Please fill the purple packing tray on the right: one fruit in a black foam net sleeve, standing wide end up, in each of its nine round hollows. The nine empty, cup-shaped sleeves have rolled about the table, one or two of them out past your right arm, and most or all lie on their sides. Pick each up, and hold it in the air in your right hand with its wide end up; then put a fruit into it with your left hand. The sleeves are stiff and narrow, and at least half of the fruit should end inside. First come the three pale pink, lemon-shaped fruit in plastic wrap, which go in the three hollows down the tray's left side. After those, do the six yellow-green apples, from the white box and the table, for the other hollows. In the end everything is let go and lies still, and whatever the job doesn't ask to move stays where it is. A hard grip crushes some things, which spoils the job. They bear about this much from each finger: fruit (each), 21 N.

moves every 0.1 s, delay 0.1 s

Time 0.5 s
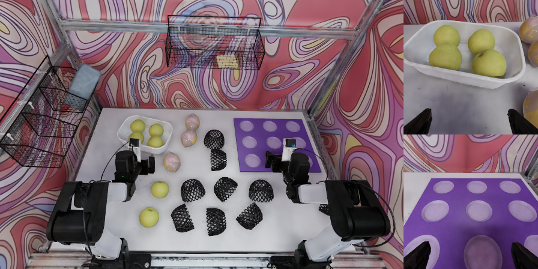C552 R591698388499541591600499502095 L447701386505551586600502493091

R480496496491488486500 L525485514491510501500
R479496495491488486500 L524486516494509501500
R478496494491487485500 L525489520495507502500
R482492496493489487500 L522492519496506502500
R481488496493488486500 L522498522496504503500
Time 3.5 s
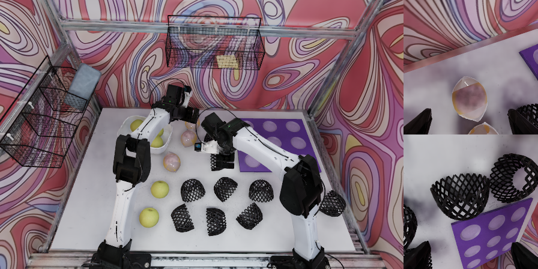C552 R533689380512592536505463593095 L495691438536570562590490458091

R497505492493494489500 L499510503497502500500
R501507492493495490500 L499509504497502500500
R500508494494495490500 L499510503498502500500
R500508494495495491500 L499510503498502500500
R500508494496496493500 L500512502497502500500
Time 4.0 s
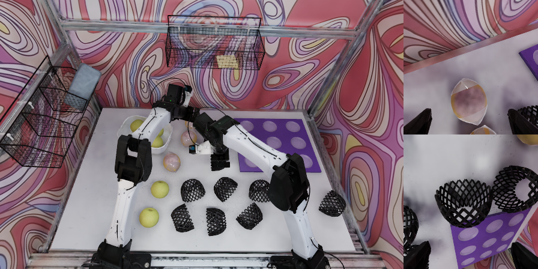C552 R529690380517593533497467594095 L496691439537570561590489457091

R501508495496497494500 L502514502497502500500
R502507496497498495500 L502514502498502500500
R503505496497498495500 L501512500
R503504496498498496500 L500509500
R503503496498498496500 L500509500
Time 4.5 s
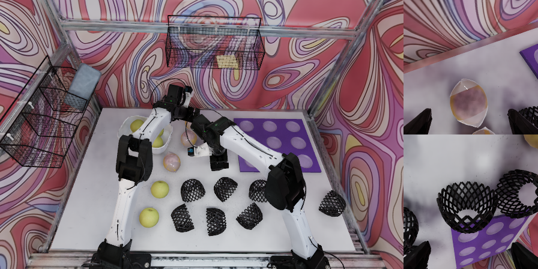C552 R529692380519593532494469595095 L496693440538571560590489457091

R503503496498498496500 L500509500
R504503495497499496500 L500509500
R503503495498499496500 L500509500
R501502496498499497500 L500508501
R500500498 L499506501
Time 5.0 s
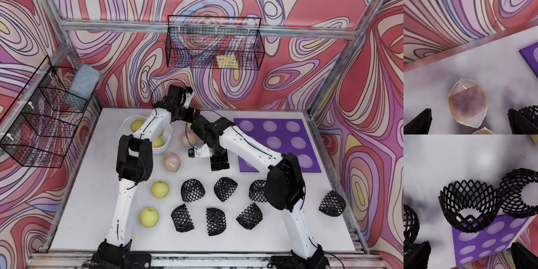C552 R530693379521593531493470595095 L497694440539571559589488456091

L499501501
L498496501
L498495502
L499495501
L500495501
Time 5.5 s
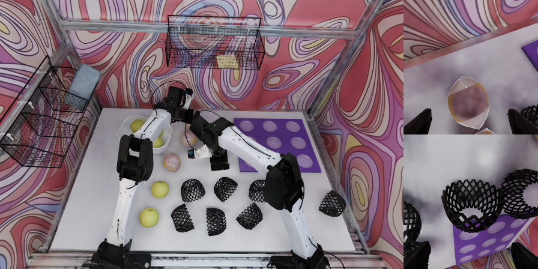C552 R529693379522593530492471595095 L496696440539572558589488456091

L501495501
L501495501
L501496500
L500498500
hold
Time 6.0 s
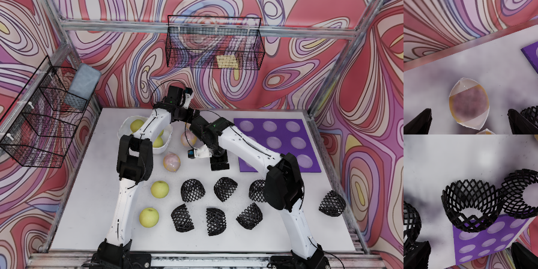C552 R529693379522593530492471595095 L496695440539571559589488456091

hold
R502505503500502501500 L500500499500497501500
R504509506500504501500 L500501499500495502500
R502519510501505501500 L499503499501488505500
R500530514501506502500 L496505498502481508500
R500537514501506501500 L501507495502479508500
R502541512500505500500 L506502493503479507500
R501538509499503500500 L506497498505481505500
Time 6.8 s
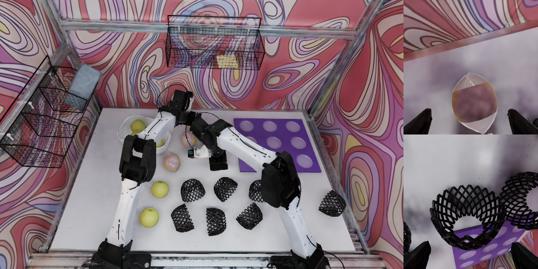C552 R529698382522593530494470595095 L495700439526574561594495467091

R501534507 L502498502506483504500
R500526506 L496506507505487502500
R500520504 L492517508503490502500
R499514503 L491526509501492501500
R501510501 L492535508499494501500
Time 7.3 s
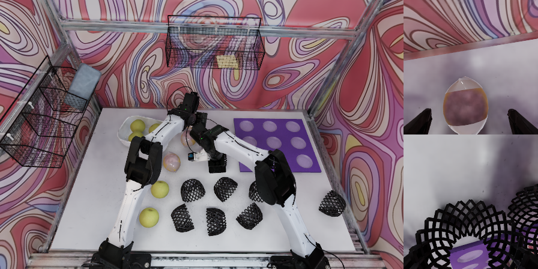C552 R529709385523593530496471595095 L500700440514571569598500480091

R502509499 L493539507498495501500
R503508499 L493534506498496501500
R503508498 L494523507500496501500
R503508498 L495514507501496500500
R503507498 L496507506502497500500
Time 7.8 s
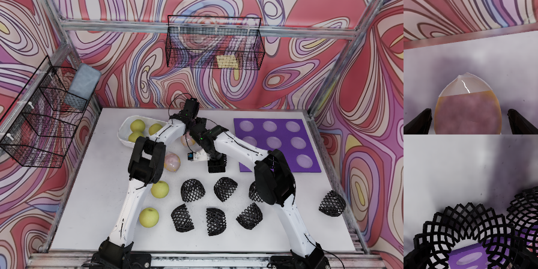C552 R529710385522593530496470595095 L499711441512573567598501481091

R502505498 L496504505502497500500
R500503499 L495504504501497500500
L495506503501497501500
L495506503500497501500
L495506503500497501500
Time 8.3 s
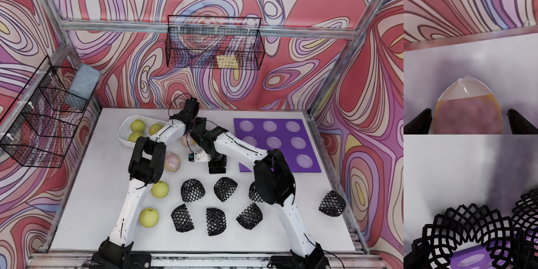C552 R530711385523593529497471596095 L499711442512572568598500482091

R499500500500500500486 L496506501500498500495
R499499500500500500486 L497504500500498500495
R499499500500500500492 L499502500500499500494
R499499500500500500493 L500502498499500500494
R499499500500500500493 L500503498499500500494
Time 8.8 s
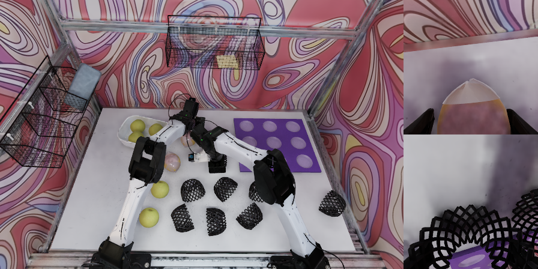C552 R530712385523593529497471596089 L498711443510572569599501485085

L500503497499500500494
L500504497499500501494
L499504497498500501494
L499504497
L499504497
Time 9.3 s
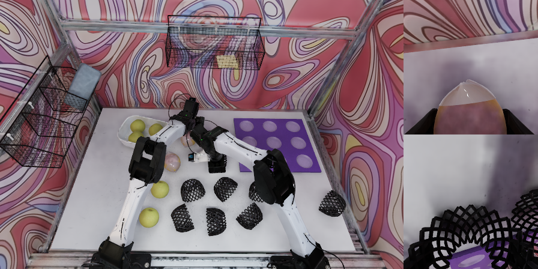C552 R529712385523593529497471596089 L498711443511571570599500485076

L499504497
R499495498 L500500495498501501507
R498491496 L501496493
R502479495500500503490 L503486490499503501500
R507468494499501506490 L504477487499505501500
R511454493498501513490 L509464484500511499500
R514438492498501520490 L514452483501517497500
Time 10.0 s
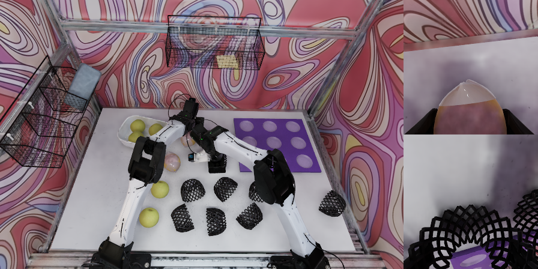C552 R529711384521594526498473596089 L498711442511572569599501484076

R518432494499501523490 L523441483504524495500
R518436495500500522490 L529430487508528492500
R509459493499498515490 L525432494510522492500
R506472490498496514490 L525428493513523490500
R505476489497495514490 L526425491514525489500
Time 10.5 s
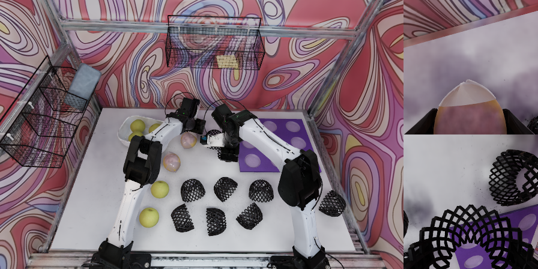C552 R537691385501597525511475596089 L502707435526576560593497463076

R503478490499496512490 L522431495514520490500
R505469495502497514490 L522428491516522488500
R505466496502497516490 L523427484516524487500
R502471495502497513490 L520432488516520488500
R498473499504496518490 L520432484516522487500
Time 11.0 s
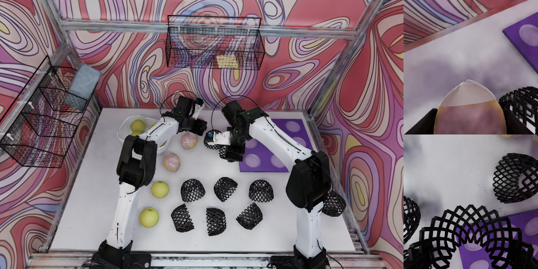C552 R539687383488597520513481597089 L507700428543573553583492444076

R493474500506494523490 L521433478516524486500
R493477499507493528490 L522432470516527485500
R493475501508492532490 L522429467517529484500
R492475502509493525490 L520433479517523485500
R489475501509492526490 L521432479518524484500
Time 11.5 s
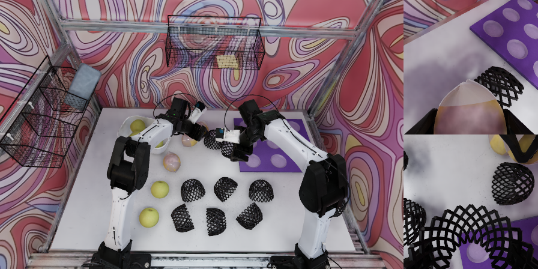C552 R542686383465592519517486598089 L510694416561567542567485427076

R489476499509492528490 L521431476519525484500
R491478495508491531490 L521430468519528483500
R493476498508493524490 L519433476518523485500
R493474500510493525490 L519432474518524484500
R492473498510492527490 L520435468516526485500
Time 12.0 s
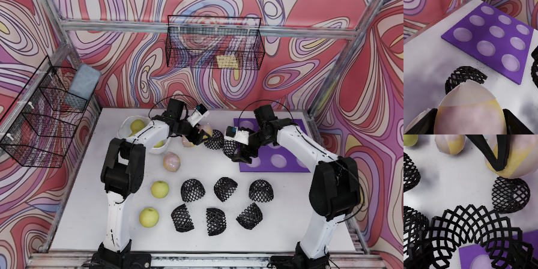C552 R542686382443580519519491598089 L514689408574560531550482415076

R493476493509491530490 L521437457514529485500
R496476496510493530490 L520437453512530485500
R498475499512494529490 L521436451512530486500
R495472499512495522490 L517441463511524487500
R493469500511495516490 L515443476512517488500
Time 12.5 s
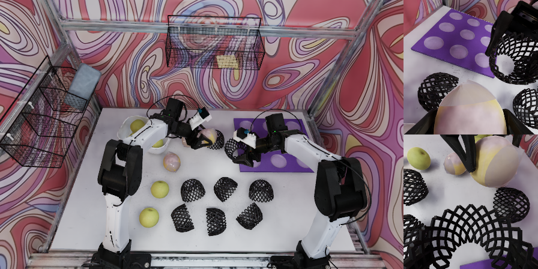C552 R543688382421559518519494598089 L517682396584552511524481405076

R494472497508497516490 L517438478514518486500
R498478493504499517490 L518435477516519485500
R499484489501500517490 L520432476517521484500
R500482492502500513490 L518439479515518485500
R499477495504500513490 L516445478513517486500
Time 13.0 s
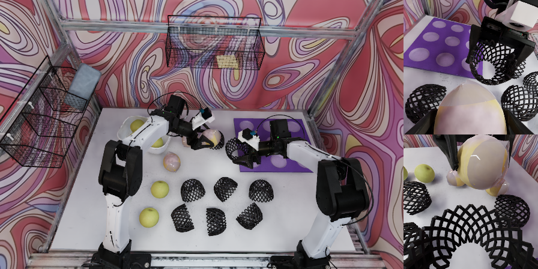C552 R543688381413546519521499598089 L520676391588548502510486401076

R498475496506499513490 L514451478510515487500
R498477495505499512490 L513453479509514488500
R499478495506499511490 L513455480509514488500
R498478495506499510490 L513456481508513488500
R499479495506499509490 L511461484507512488500
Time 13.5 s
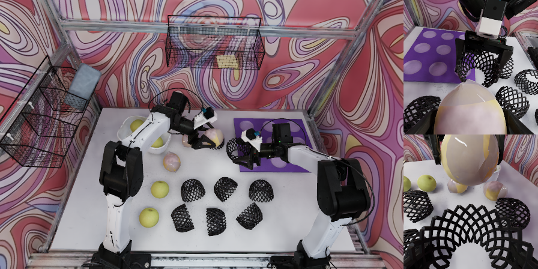C552 R543687381410538520523502597089 L522671387589546495500490401076

R499480494505499508490 L511463484507512488500
R500481493504499508490 L512464485507512488500
R500482492503499507490 L512466486506511488500
R500482493504499506490 L512469488505509489500
R499481494505498505490 L511472489504508489500
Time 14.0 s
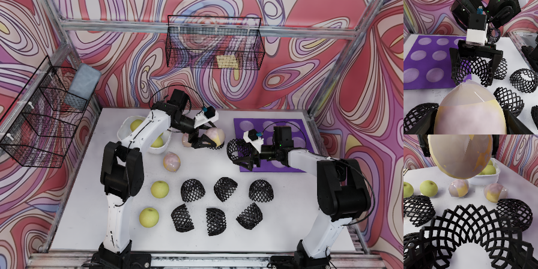C552 R543687380408532521524507597089 L523667384589545491493494400076

R499481495506498504490 L510472491504507489500
R500482494506498503490 L510472492504507489500
R500483494506498503490 L509472492504507489500
R500485495506498502490 L509474492504506490500
R500490497504499502490 L506480493502505492500
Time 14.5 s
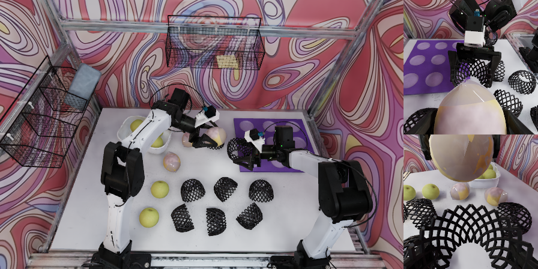C552 R543684379407529521523505597089 L524664383590542489490496401076

R500497499 L504487495501503494500
L501489497501502496500
L500492499
L499495500
L499497500
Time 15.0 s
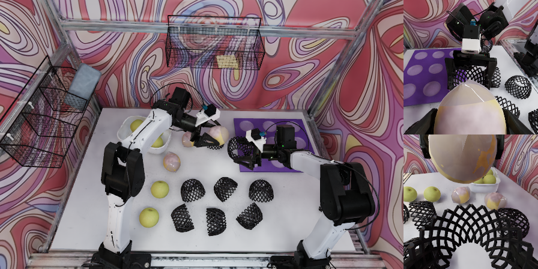C552 R543682379406527521522502597089 L526660382592536486486497401076

L499498500
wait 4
L505498500
L511498500502499501500
L525496501503499500500
L536496501504498500500
L541500501504498501500
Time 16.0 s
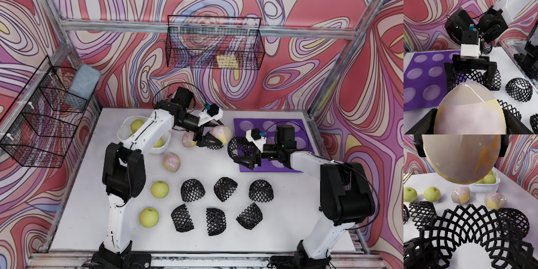C552 R543682379406527521522503597089 L530659381592535485484499401076

L541505503503497501500
L535515505502496502500
L531525508500495502500
L524537509498495503500
R496501499 L521546505496497504500
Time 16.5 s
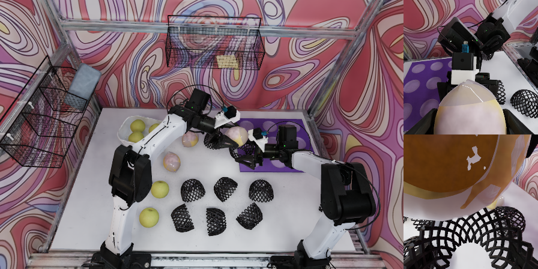C552 R545682380406527523524503597089 L543657378593535486484503401076

R494501497 L518548503496498505500
R494501498 L515545502497498505500
R496501499 L510534503498498504500
L505525506499497503500
R501501501 L504521508499497502500
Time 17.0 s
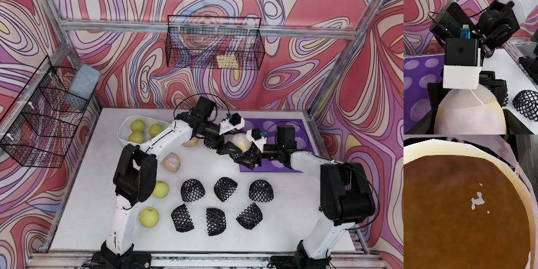C552 R543682379406527521523504597089 L547665377592536485484500401076

L504520508499497502500
L503520508500497502500
L503520507500497502500
L503519506499498503514
L502516504498498503508
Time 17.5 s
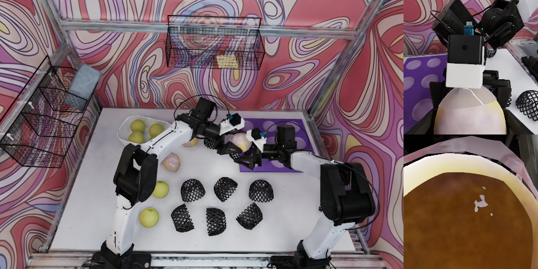C552 R544682379406528522524503597089 L547667378592536486485501401078

L500512502498499503500
R501497500 L499508501498499503500
R500494501 L499506500498499502500
R500494501 L498505499
R500494501 L499504499
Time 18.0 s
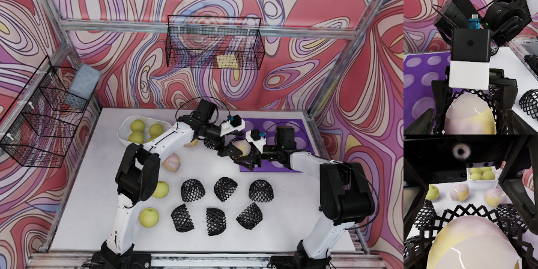C552 R544684379407529522524505597089 L548670379592537487486500401084

R500494501 L494501500
R500494500 L491499501
R499494500 L483494503499498501500
R499495500 L476489504
R500495506503501500490 L465485506501495501500
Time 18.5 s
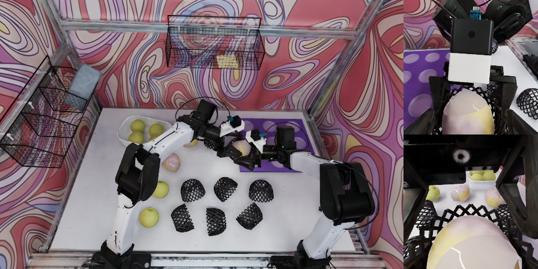C552 R544683379407528521524505597089 L547671379591539487487497401084

R502496511504503500490 L457480506502493501500
R506496524506509500490 L454475503503492501500
R510496535507515501490 L454470503506491501500
R515504545504522500490 L460472502506492501500
R520511550500527499490 L465477501505493501500
